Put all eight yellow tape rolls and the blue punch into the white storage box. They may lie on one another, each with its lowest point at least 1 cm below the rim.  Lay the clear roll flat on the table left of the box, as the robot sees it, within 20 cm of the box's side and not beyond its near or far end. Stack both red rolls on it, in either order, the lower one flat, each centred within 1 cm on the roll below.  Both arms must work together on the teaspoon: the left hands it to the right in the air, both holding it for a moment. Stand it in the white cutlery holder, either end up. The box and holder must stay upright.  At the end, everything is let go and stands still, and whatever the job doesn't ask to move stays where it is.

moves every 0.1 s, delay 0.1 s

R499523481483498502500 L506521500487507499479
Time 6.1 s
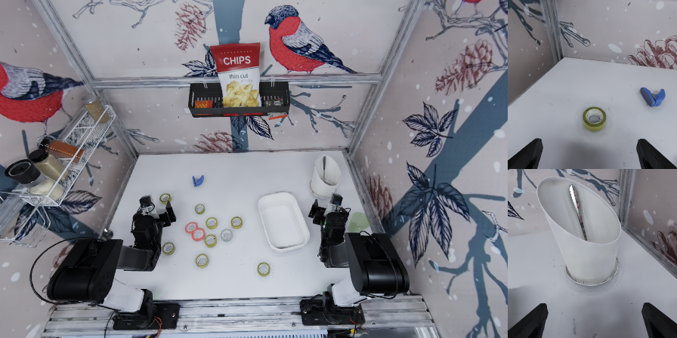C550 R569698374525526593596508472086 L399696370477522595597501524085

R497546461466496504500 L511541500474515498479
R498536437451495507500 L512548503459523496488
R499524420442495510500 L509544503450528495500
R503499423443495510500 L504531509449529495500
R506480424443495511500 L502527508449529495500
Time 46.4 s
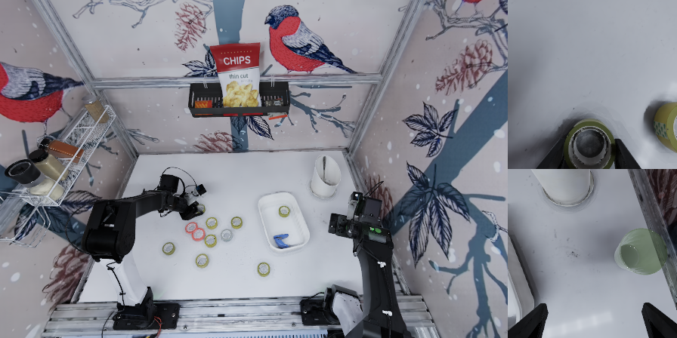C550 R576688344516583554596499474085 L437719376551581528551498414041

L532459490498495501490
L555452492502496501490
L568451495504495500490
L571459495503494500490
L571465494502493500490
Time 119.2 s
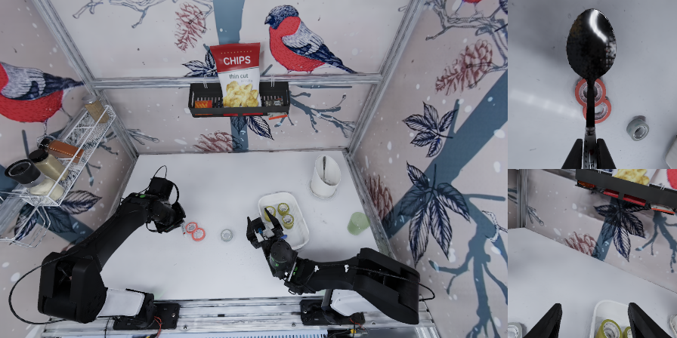C550 R496672347468499595592474530059 L435695350522595524583469546011

L582474521499501483490
L583473522500501484490
L583473522500502485490
L583473522500502485490
L579474521500501487490
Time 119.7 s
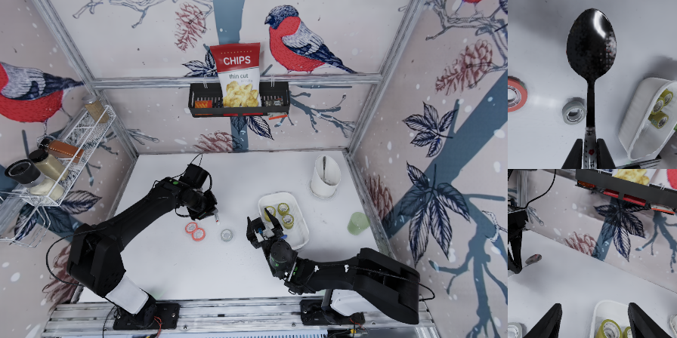C550 R496672347468499595592474530059 L467688358539590521580456540011

L575476518500501488490
L564478515500501491490
L554480512500501492490
L538484508500500494490
L526487504499500496490
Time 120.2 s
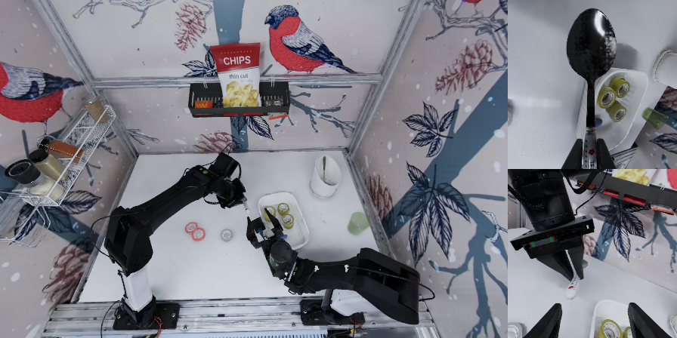C550 R496672347468499595592474530059 L491683366548585521577447537011

L515491500
L511492498
L507494496
L507494496
L507494496
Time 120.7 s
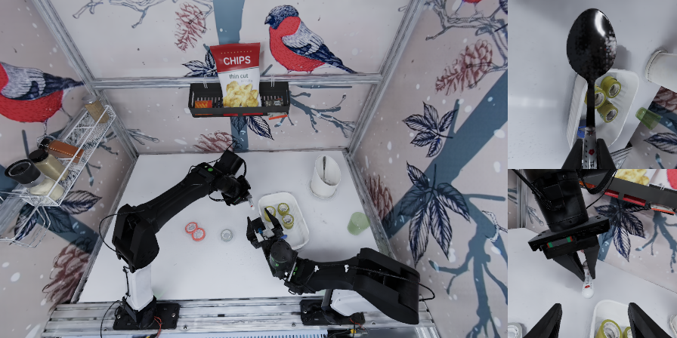C550 R496672347468499595592474530059 L493682367549585521576447538011

L507494496
L507495497
L504497498
L502499499
hold
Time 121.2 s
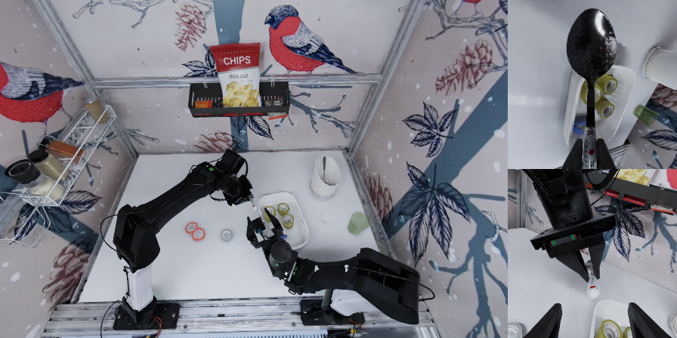C550 R496672347468499595592474530059 L495680366550584521575446538011

hold
R497504506500499500485
R494509512499498500485
R491510521498499498491
R490507527497500498500
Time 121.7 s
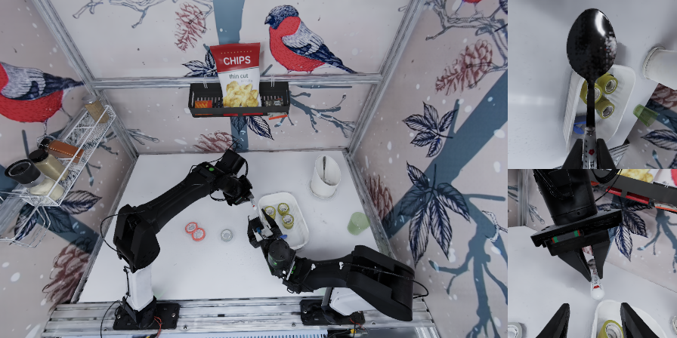C550 R495676350468502595591472531045 L495681366550584520575446538011

R492500523498501500500
R495500517
R498505507
R500507503
R499507501
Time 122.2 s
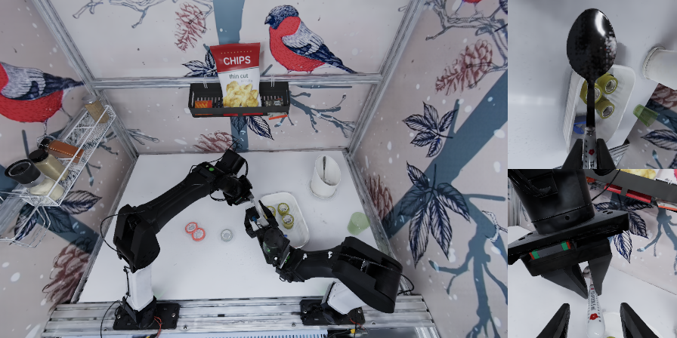C550 R493674357470501595592473529045 L495681366550584520575446538011

R500506501
R500506501
R500506501
R500505501
R500503501
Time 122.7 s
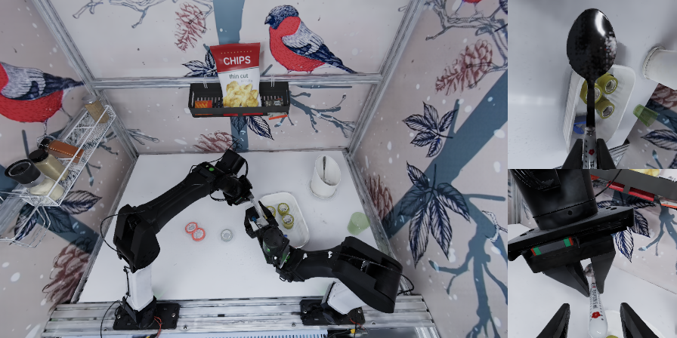C550 R493675357469503595591472530045 L495681366550584520575446538011

R500502500
hold
hold
hold
R500499500500501500460
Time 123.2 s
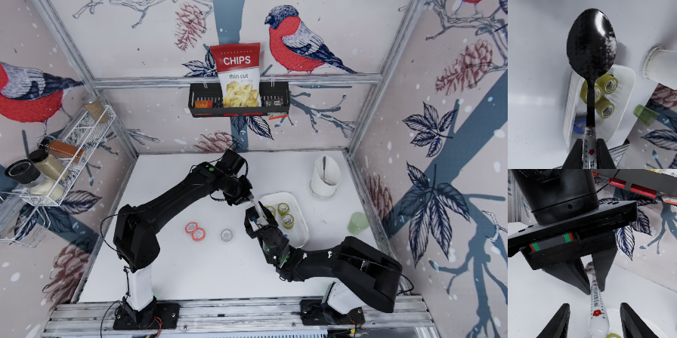C550 R493676357469504595591473531045 L495681366550584520575446538011

R500499500500501500460
R500499500500501500476
R499499500501500500486
R500500500501500500486
R500499500501500500486
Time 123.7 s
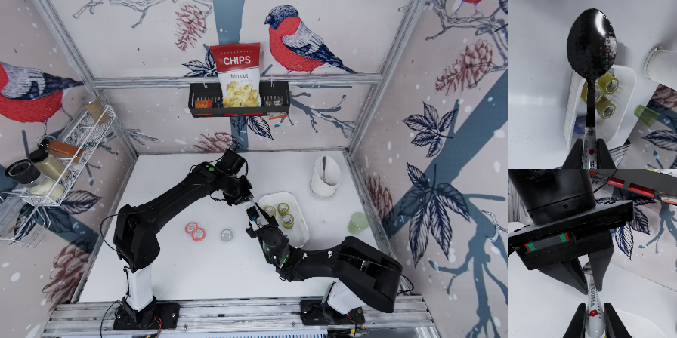C550 R493676357470504595592473530015 L494681366550584520576447538011

hold
hold
hold
hold
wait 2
L500499500500500500540
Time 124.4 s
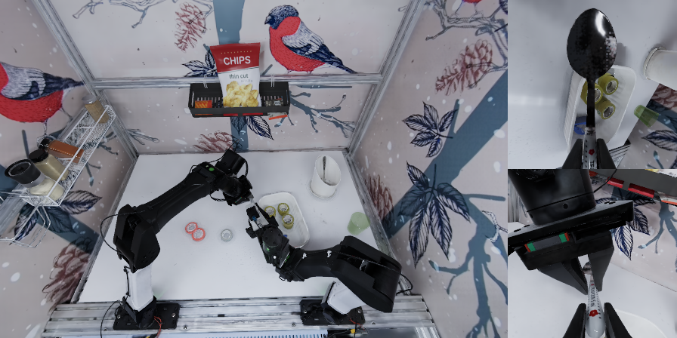C550 R493676357470503595592473529015 L494681366550584521576446537011

L500499500500500500540
L500500500500500500540
L499500500500500500526
L498500500500500501520
L498501500500500501508
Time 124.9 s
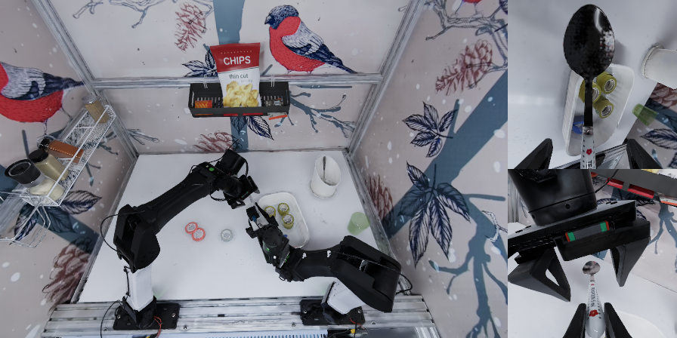C550 R493675357470503595592473529015 L495680366551584520575445537074

L498501500
L498501500
L498501500
L492497497500501502500
L486492494500502503500
R505509499495498496490 L472497487503507510500
R510517498490496493490 L461500480506513516500
R530514498482496491490 L452512475509520524500
